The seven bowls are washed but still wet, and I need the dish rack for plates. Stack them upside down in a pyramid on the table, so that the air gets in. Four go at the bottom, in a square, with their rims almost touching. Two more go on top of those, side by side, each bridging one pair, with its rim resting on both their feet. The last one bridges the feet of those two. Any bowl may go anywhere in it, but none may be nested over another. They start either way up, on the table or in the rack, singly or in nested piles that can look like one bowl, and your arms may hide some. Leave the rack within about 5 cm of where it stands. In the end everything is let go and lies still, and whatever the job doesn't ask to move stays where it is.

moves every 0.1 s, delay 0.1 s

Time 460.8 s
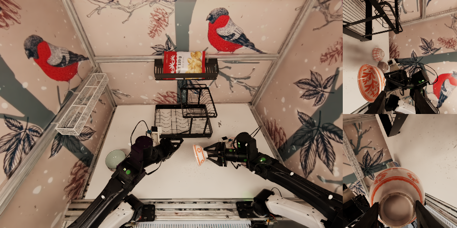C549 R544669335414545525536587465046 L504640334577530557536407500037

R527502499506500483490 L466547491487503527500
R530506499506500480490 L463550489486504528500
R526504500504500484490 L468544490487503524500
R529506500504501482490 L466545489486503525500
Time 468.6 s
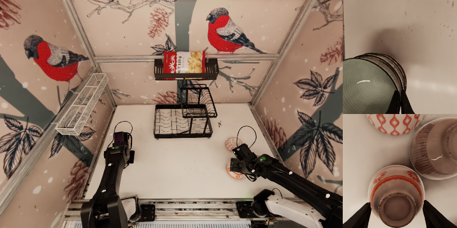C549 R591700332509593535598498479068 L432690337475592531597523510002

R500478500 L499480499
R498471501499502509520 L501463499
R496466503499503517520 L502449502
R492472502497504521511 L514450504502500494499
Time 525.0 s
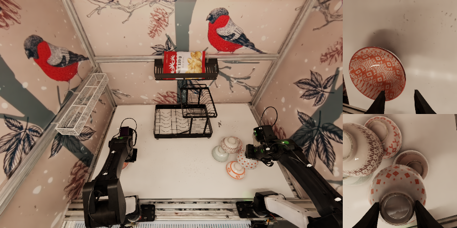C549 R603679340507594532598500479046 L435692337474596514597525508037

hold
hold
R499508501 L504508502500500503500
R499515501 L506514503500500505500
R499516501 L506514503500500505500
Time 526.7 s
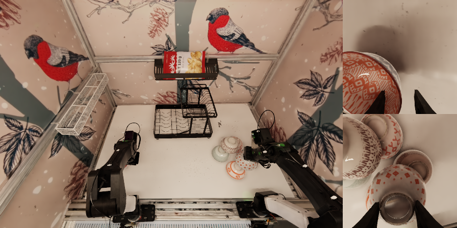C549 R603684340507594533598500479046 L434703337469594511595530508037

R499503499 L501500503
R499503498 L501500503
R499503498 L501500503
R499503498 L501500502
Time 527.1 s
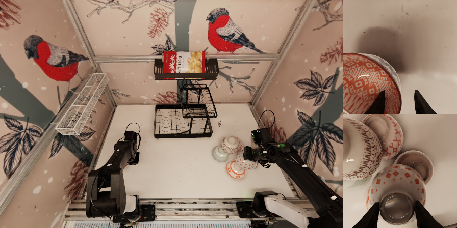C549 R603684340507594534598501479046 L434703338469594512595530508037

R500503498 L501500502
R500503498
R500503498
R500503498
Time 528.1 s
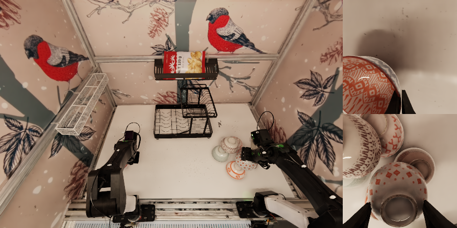C549 R603686339506594532598501479067 L434703338469594513595530509004

R500496502
R500496502
R500486502 L500490500
R500476502 L500480500
R497467502501500508521 L508466501501501491497
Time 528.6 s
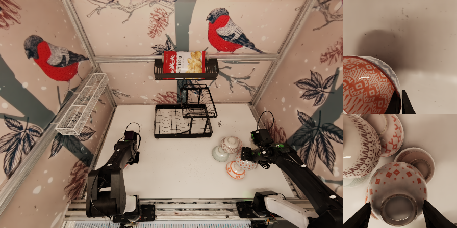C549 R603685340506595532598501479068 L434703338469594512595530508004

R495465501501501515521 L516453504503501483497
R491472498500501519511 L528453505505501479497
R483479497499500520500 L538460502503502478497
R478484496499498519500 L543470497501502478497
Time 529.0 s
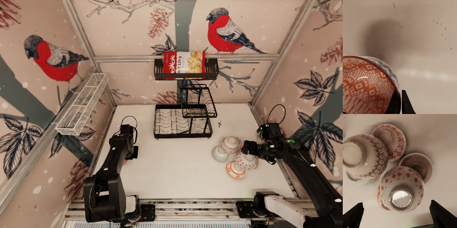C549 R602674341493594535596516476088 L439690341484597517599515509004

R476485498499499519500 L546474496500501478497
R476485500500500520500 L548474498501500477497
R476485502501501520500 L547473501503499478497
R476485503501502520500 L548472502503499478497
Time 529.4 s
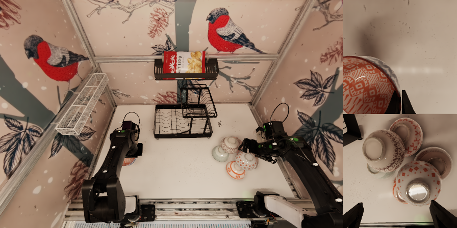C549 R596672341476591533592532476088 L451685341503599515600496506004

R475484504502502520500 L549471503504499478497
R475484505502502520500 L548470503504499478497
R475484507503502520500 L548470503504499477497
R474485507503503520500 L548468504504498476497
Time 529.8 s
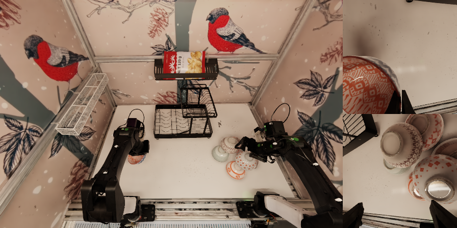C549 R589670341461586533584548475088 L464680342521596516597478505004

R475486507503503520500 L548468504504499477497
R474489506503502520500 L549466506505499476497
R473489505503502521500 L550465507505499476497
R473488504504501520500 L549464508506499476497
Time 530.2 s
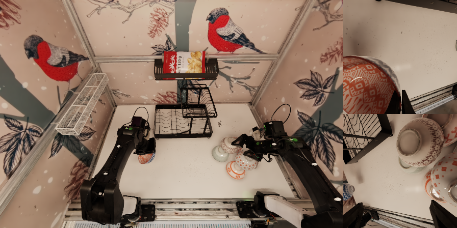C549 R584668343449579535574560471088 L475676342536592516592462506004

R473486505504501521500 L550463509506499475497
R473485505504501521500 L551461509507499475497
R474486506504501520500 L549461509507499475497
R473485506504501521500 L550461509506500474497
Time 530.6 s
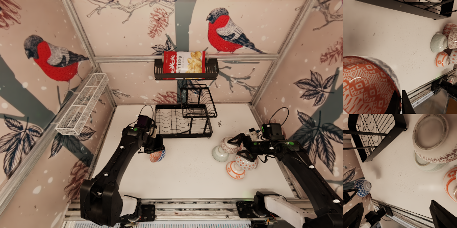C549 R578668344437568536561573470088 L488671343552583518584446505004

R473484506505502521500 L550461508506500474497
R474483507505502520500 L548464507505500475497
R474481507505502521500 L549464506505501474497
R474480509506502521500 L549462506505500474497
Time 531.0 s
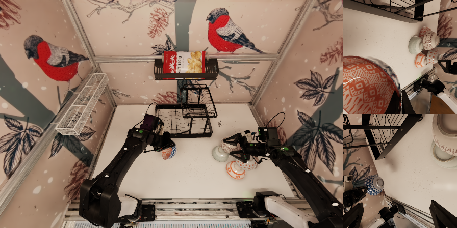C549 R569667344425554538545584469088 L503665346568570521571429505004

R476481508505502521500 L548461506506501474497
R476479508506501521500 L548458506507501473497
R478477509507502520500 L544458507507501474497
R480477508507501518500 L540459507507501476497
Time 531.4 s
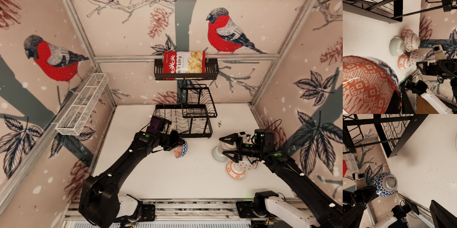C549 R563667345418542540530589467088 L514661347579558522558419505004

R483477507507501516500 L535460506507502479497
R485477507507501515500 L530465505506502480497
R486479505507501513500 L525471504505502482497
R488482504506501512500 L521475503505502484497
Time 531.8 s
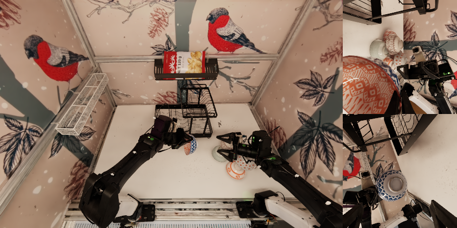C549 R558665346414530541517593468088 L523655348586544525545411502004

R490484505506502510500 L518475502505503486497
R492486506505502508500 L517474502506503486497
R493487506505502507500 L516475501506503487497
R494488506505503507500 L515477499506503488497
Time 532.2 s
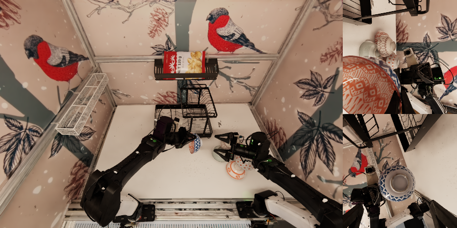C549 R555663346411522541509595469088 L527654350590536526537407502004

R495490505505503507500 L515477499506504488497
R496491504505503506500 L512478499506503490497
R498490504505502504500 L509480499505503492497
R500490504505502503500 L506481498505503493497
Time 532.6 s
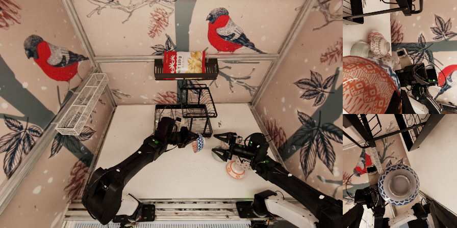C549 R553663347411517542504595469088 L530652350592531526532405502004

R500491503505502502500 L505483498505503494497
R501493503504502501500 L505484498505503494497
R501494503504502501500 L505485497505503495497
R500495502503501501500 L504487497504503496497
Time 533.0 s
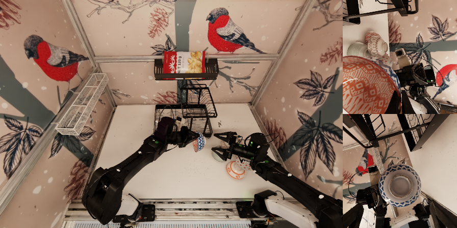C549 R553661347411515543502596470088 L530651350592528526529404500004

R500496501 L503490498503502497497
L501493499502502498497
L500495499
L500497500
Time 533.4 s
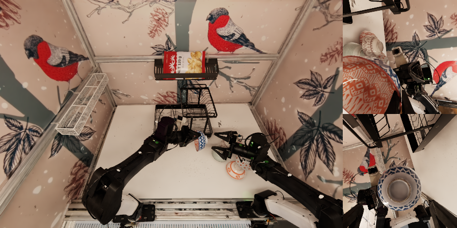C549 R553660348411513544501596473088 L532648349594525524526404497004

L499498501
L499498501
L499498501
L500498501
L500498501
hold
L499498501
L500498501
hold
R491501502
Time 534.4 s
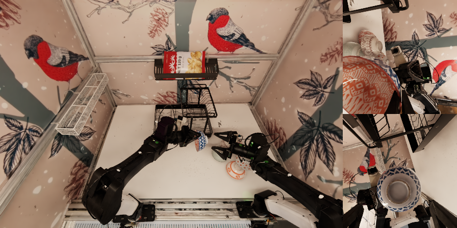C549 R553660348411513544501596473088 L532648349594525524526404497004

R485502503
R481502506
R489500509
R492496511502503500500
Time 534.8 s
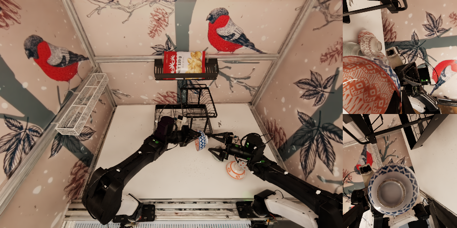C549 R548663347410516541503595470088 L532648349594525524526403497004

R492492511503503501500
R490492510503502501500
R490490510504502501500
R492488510504502501500
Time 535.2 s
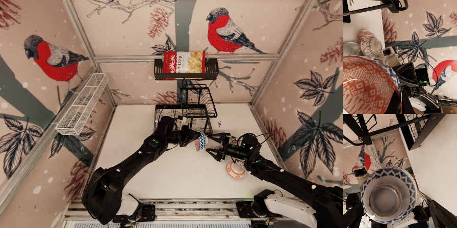C549 R545665348411517542504595469088 L532648349594525524526404497004

R492487510504502502500
R492487511504502502500
R493488510504502501500
R495488509504502501500
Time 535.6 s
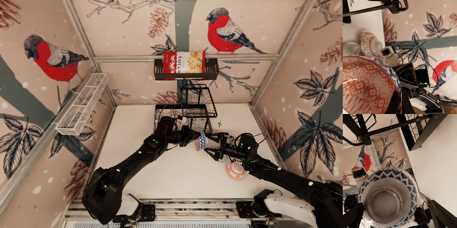C549 R543665349411516543503595470088 L531648350594525524526404497004

R496487507504501502500
R497488506503500502500
R497489505503500501500
R497489505
